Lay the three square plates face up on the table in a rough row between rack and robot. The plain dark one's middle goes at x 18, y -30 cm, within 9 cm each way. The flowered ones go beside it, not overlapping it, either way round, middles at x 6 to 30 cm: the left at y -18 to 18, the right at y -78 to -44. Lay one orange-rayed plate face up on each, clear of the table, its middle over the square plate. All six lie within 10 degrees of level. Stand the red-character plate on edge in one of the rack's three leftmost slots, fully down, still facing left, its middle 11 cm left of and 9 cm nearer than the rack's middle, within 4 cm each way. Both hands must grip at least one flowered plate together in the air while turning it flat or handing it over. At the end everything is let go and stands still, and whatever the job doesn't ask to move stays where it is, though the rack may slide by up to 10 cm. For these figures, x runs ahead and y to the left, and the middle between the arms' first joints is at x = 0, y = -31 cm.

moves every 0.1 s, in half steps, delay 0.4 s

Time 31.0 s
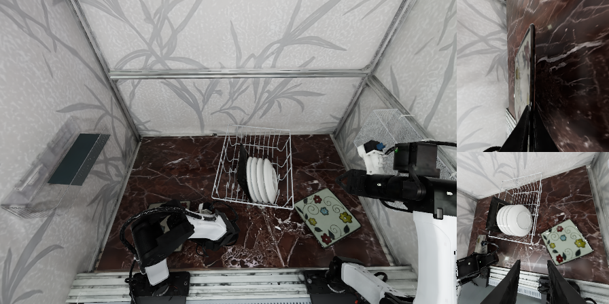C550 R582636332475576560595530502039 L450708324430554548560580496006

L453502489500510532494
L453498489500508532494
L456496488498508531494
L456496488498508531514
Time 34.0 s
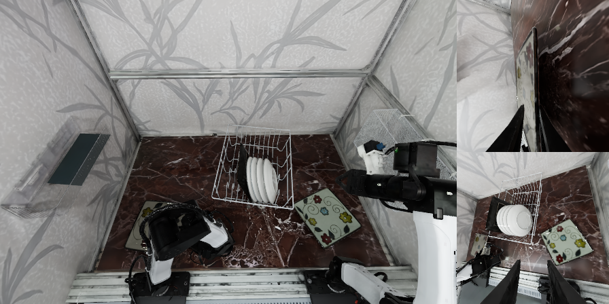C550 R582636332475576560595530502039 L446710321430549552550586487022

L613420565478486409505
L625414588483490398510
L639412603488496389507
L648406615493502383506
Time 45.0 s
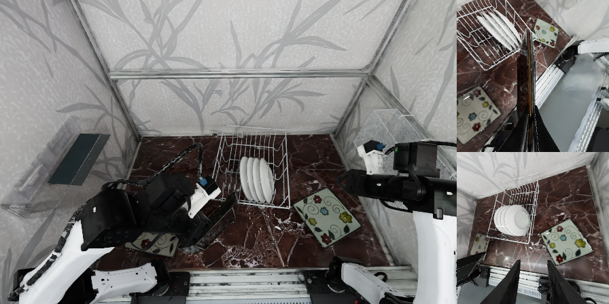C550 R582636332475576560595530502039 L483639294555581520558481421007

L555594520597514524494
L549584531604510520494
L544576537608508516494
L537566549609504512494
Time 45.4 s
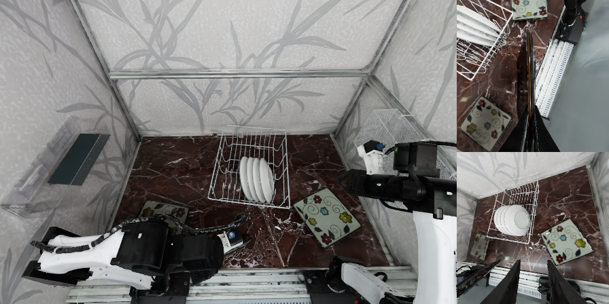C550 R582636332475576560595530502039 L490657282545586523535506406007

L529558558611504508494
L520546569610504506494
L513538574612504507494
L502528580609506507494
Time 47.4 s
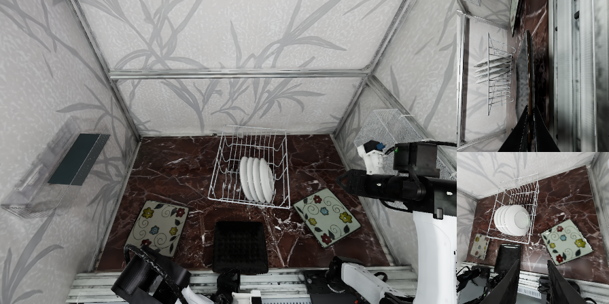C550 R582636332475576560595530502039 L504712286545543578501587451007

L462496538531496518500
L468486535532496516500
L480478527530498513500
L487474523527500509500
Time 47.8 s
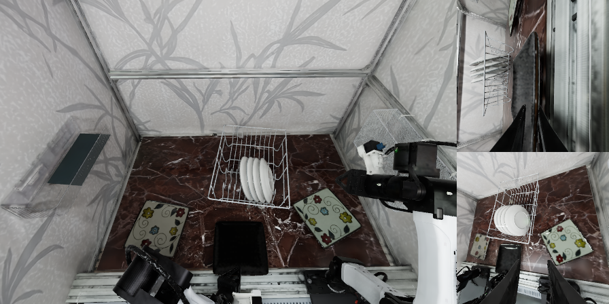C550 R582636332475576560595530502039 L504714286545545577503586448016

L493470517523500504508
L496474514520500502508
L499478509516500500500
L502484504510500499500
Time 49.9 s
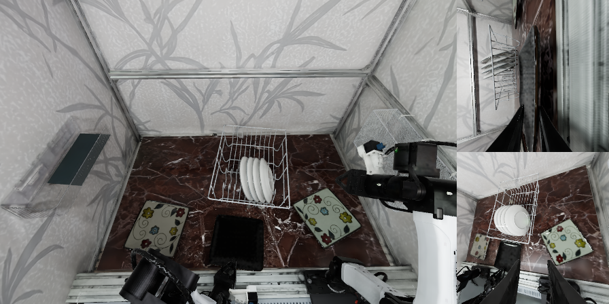C550 R582636332475576560595530502039 L500713290540537584498592461022

L480506454462502517500
L474490446453500521500
L465478448449496524500
L464464479447486520500
L462460506443476518500
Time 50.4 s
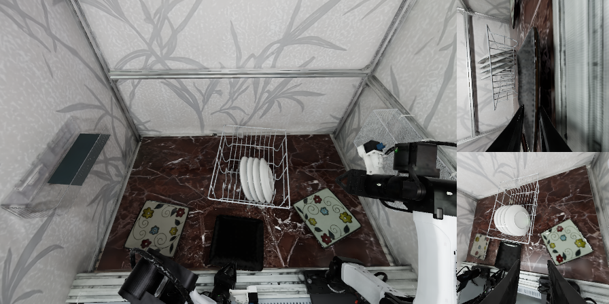C550 R582636332475576560595530502039 L500712288540543581496589455022

L469460549437460505500
L482462575432450493500
L492464590429448480506
L504462590427452467506
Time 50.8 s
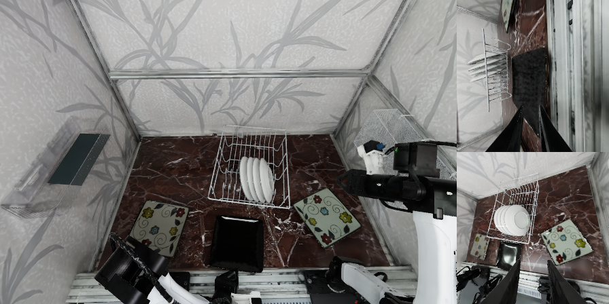C550 R582636332475576560595530502039 L501703284538560571499577436022

L513458586426458455510
L526452584425462445507
L534448584427466435505
L544442588429468427500
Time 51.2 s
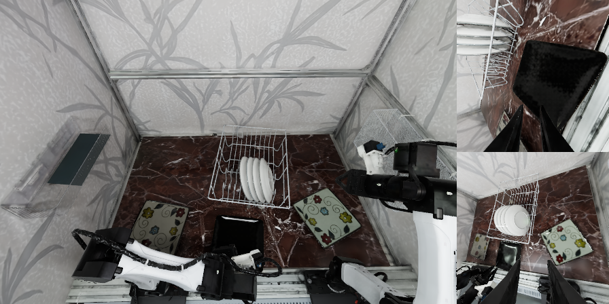C550 R582636332475576560595530502039 L499694301523573565530558424026

L548440590432472422500
L551438592433472415500
L551432596435472409500
L550422598438474404500
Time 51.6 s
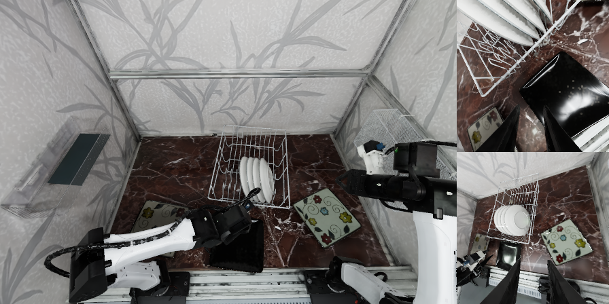C550 R582636332475576560595530502039 L496683326525584549572518433035

L548422590443478407500
L545422579449484413500
L544434548461494427500
L543442522471502442500
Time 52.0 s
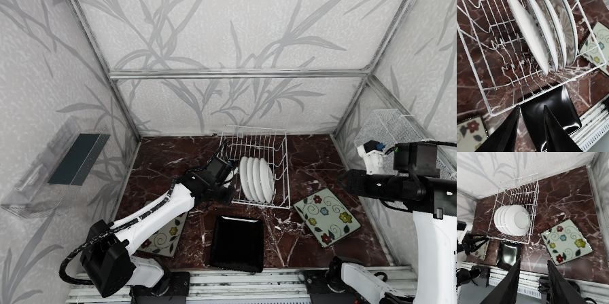C550 R582636332475576560595530502039 L495676346540584537586480454035

L541456496483510458500
L542460487491514467500
L538468483494516474500
L534472485497516477500
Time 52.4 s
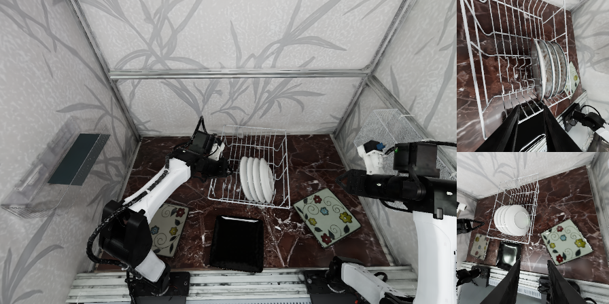C550 R582636332475576560595530502039 L495670363558575531581445479035

L531474486499514478500
L531474486498514480500
L528476488499514481500
L522480490500512484500
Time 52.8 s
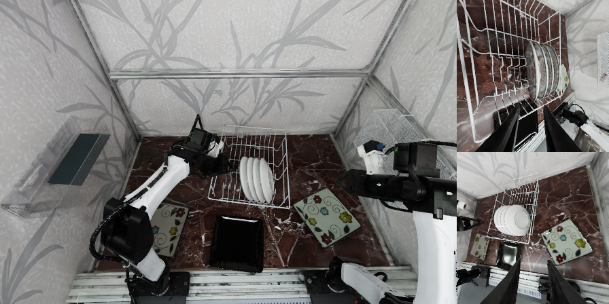C550 R582636332475576560595530502039 L496668364564572528577438483035

L517486491500508488500
L513490494500506493500
L507496495
hold
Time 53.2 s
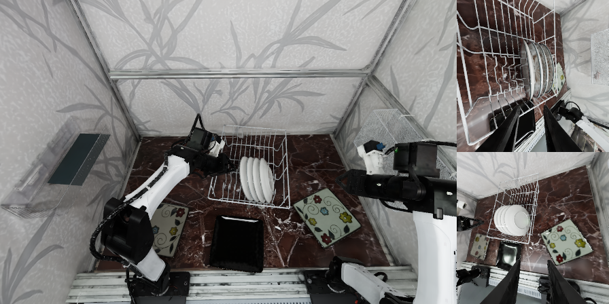C550 R582636332475576560595530502039 L498666363568569525573434481035

hold
hold
hold
L506512506
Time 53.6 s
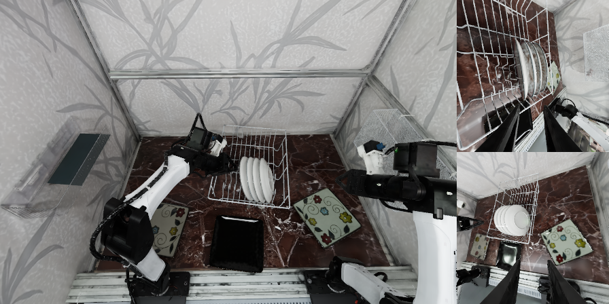C550 R582636332475576560595530502039 L500665363572566523569431479035

L513520510498498499500
L526542515498496499500
L537558516497496498500
L530572515
L518578517497494501500
L508572518
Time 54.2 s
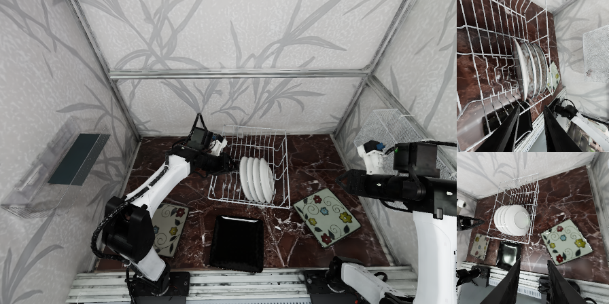C550 R582636332475576560595530502040 L501666364573565524569430479035

L506564517
L515546513501500494491
L525536510501502487491
L531520499501506478482
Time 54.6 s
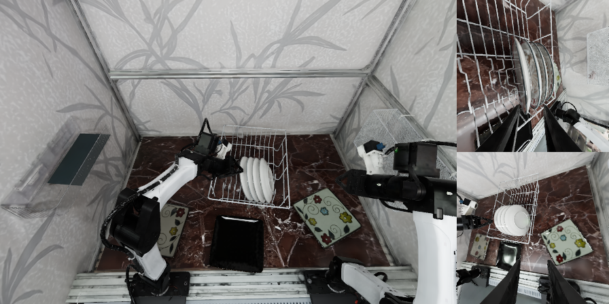C550 R582636332475576560595530502040 L505675367573564523568429482035

L533506491501510470487
L526502487501510475491
L518506489498508483500
L509506492498504492500
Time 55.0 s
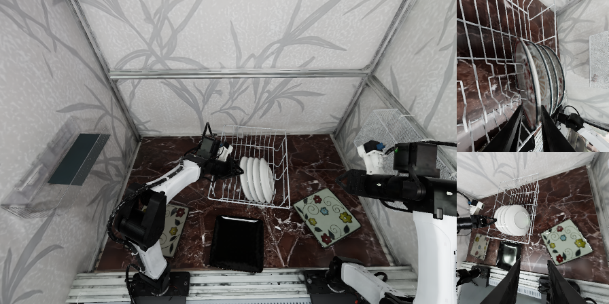C550 R582636332475576560595530502040 L508680369576561524565426481024

L503510490
L501514491497502498488
L502514489498502499488
L501510491
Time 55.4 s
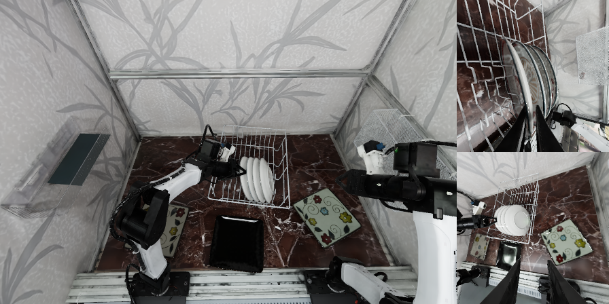C550 R582636332475576560595530502040 L511679369583551522555420478012

L499510495
L498510496
L500486496501502498497
L502458497507506492497
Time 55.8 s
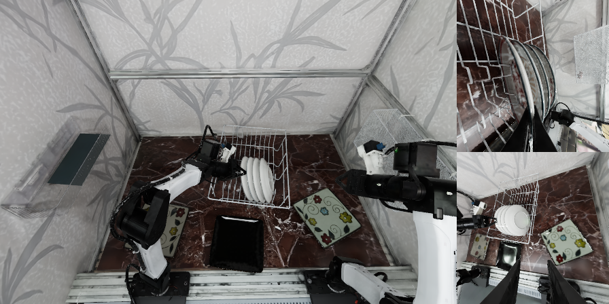C550 R582636332475576560595530502040 L512679369585549520553418477004

L498438496507506488497
L491416495509508484497
L485396494508510479497
L482376492509510473497
L476360498513508466497
L468348503515506462497
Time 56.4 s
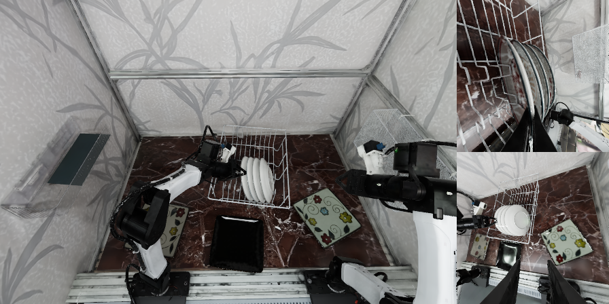C550 R582636332475576560595530502040 L512679368585549520552418477004

L460352502514508460497
L455360497511510460497
L445372496510508471497
L437380494507508483497
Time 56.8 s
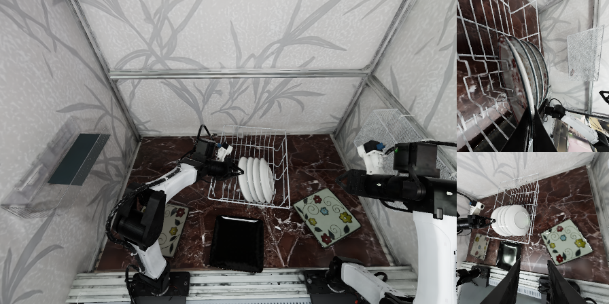C550 R582636332475576560595530502040 L507673367589543517546413482004

L431372492509506492497
L425366494511504497497
L431380492514500508497
L443392486515502518497
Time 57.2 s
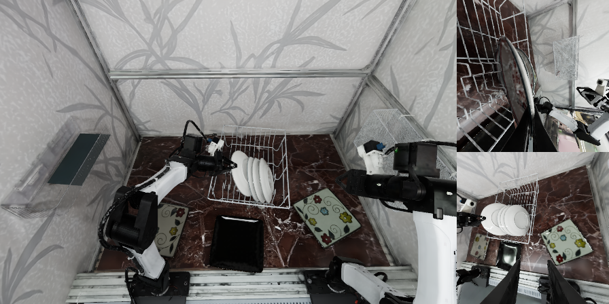C550 R582636332475576560595530502040 L500664368593533514535408484004

L467408486519506527497
L482426492518508536497
L489458496513508533497
L492484493506508529497
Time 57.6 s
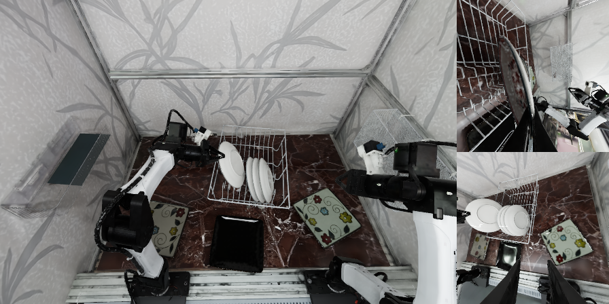C550 R582636332475576560595530502040 L488652372591538519541410485004

L496492484502506517497
L498482483502506508497
L501466487509504501497
L503456490511504497497
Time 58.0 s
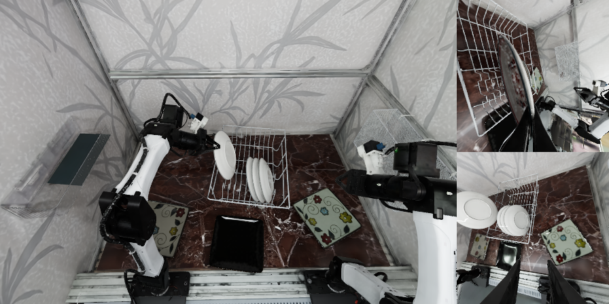C550 R582636332475576560595530502040 L486646374583552520555420478004

L506454494512506495497
L506452494513506494497
L506458494513506494497
L506474494507504495497
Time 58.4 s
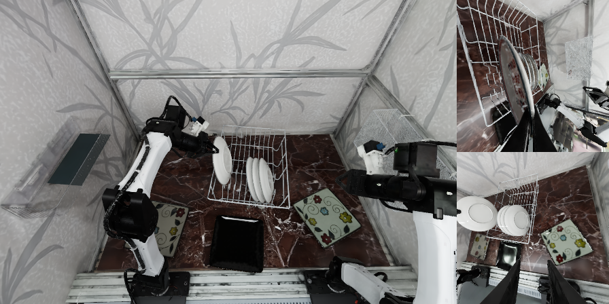C550 R582636332475576560595530502040 L485649372580557518560422482004

L507482492503504495497
L505482491503502495497
L504484493503502495497
L502488497
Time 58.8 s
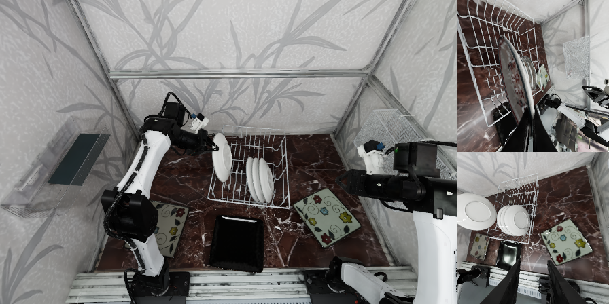C550 R582636332475576560595530502040 L485646373580557519560423477004

L502488497
L499490497
L499492497
L500496500
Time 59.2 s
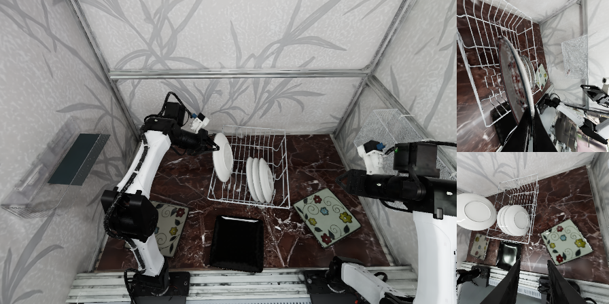C550 R582636332475576560595530502040 L485645372581555518558422477004

hold
L500504504
L500506504
L500506504
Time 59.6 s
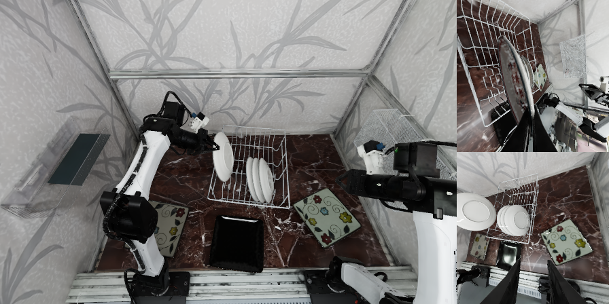C550 R582636332475576560595530502040 L486643371582554519558422475004

L500506504
L498506503
L499506502
L499506502
L501516503500498500497
L501522503503496499497
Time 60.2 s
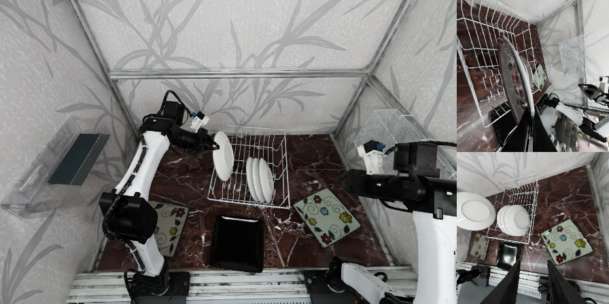C550 R582636332475576560595530502040 L486642371582554519557422475004

L502544501508494498497
L503550499515492497497
L505552503519494499497
L508550514521494500497
L506554522520496502497
L504564521516496505497
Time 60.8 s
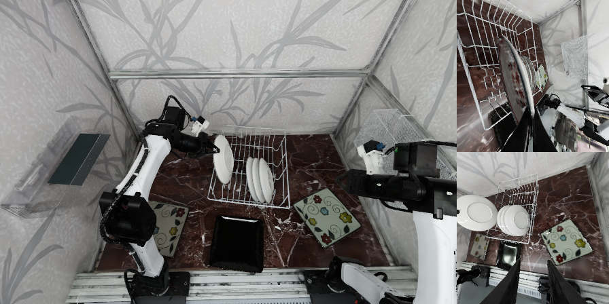C550 R582636332475576560595530502040 L486649371582554520557421477004

L499564518514494504497
L498562515512494503497
L495556516510496499497
L493548517510496494497
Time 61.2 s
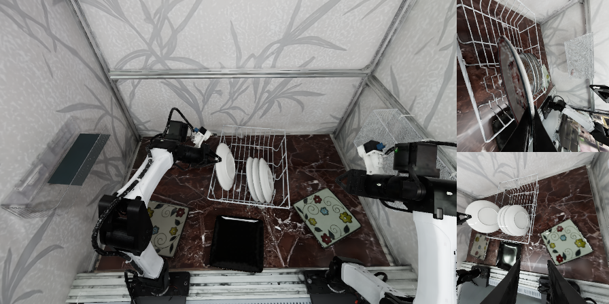C550 R582636332475576560595530502040 L487661370583552522556421475004

L494542518511496493497
L496542514508498491497
L498532515505498491507
L499522513505498491500
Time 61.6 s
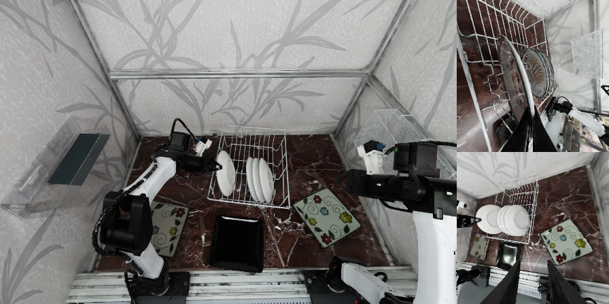C550 R582636332475576560595530502040 L487671369583551523556421475004

L500516512504500493514
L499514509503500495508
L495518509501500498519
L486534508494496503513
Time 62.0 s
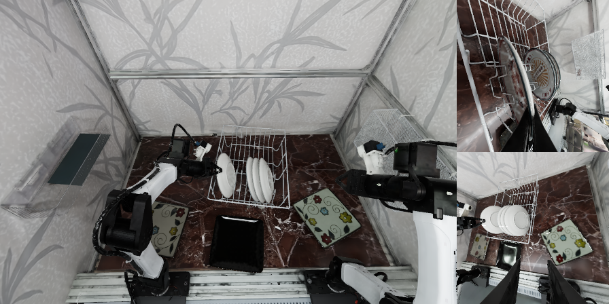C550 R582636332475576560595530502040 L487676370584548526554420474004

L483544506490494506513
L480548507488494509505
L483550506488492509500
L484552504487492511500
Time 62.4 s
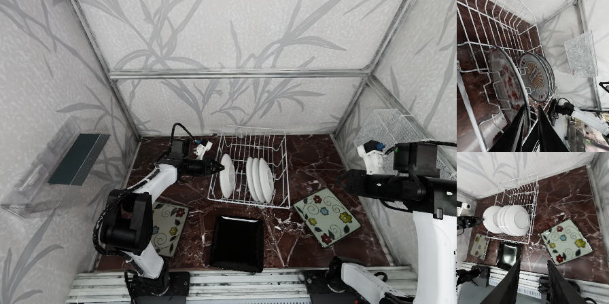C550 R582636332475576560595530502040 L489673371587541525548419467023

L485550505487492511500
L484552504487492511500
L484552504487492511500
L485548503488492509500
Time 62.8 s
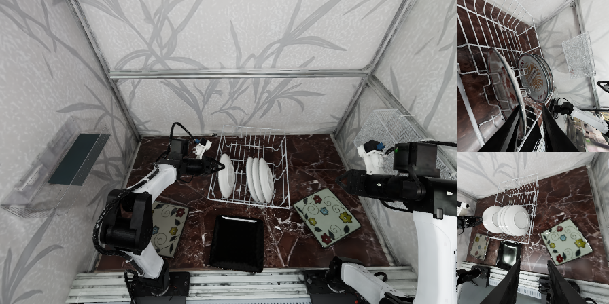C550 R582636332475576560595530502040 L488673371588540525547418466031

L487538502491494508500
L492526498493496508500
L497514498495498504500
L497506498
hold
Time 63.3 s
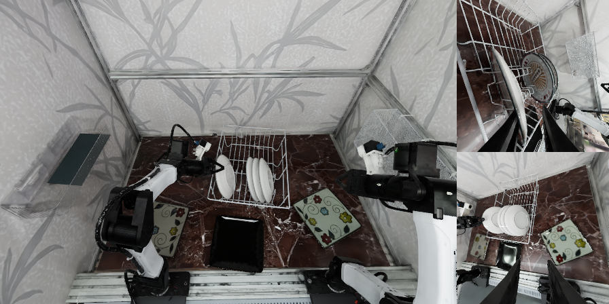C550 R582636332475576560595530502040 L487677372587543526549418470031

hold
hold
hold
L494496499
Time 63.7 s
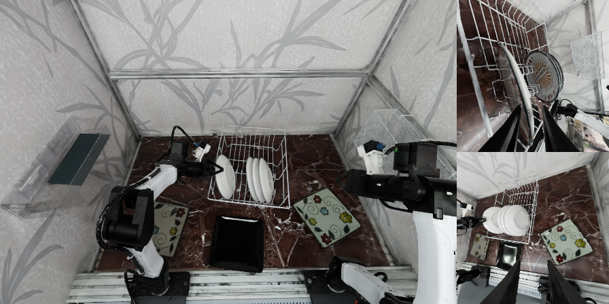C550 R582636332475576560595530502040 L486679371585545526552419472031

L486492496
L469476489500500500500
L457460482
L471430470501500505500
L491400463504500509500
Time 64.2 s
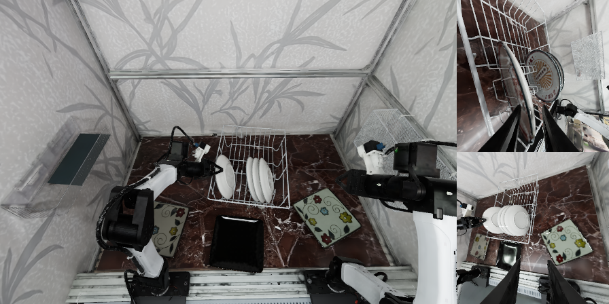C550 R582636332475576560595530502040 L486679371585546526552419473031

L546394460502502517500
L591404458498502524500
L627442460491500527500
L629470468488494528500
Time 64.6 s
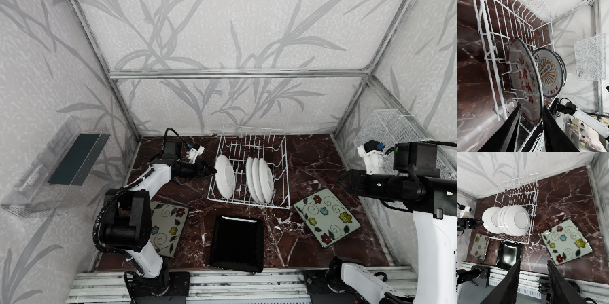C550 R582636332475576560595530502040 L479676369583550526555420478032

L589486486491486523500
L555494504494484518500
L523496513497484510500
L507490516500488504500
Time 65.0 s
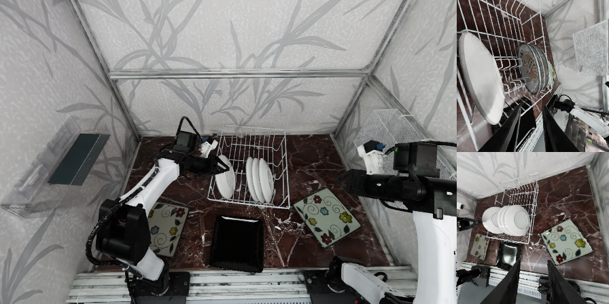C550 R582636332475576560595530502040 L498666361578560520563427473032

L505482512502492501500
L507476508504496498500
L509476508504496498500
L510476506505498496500
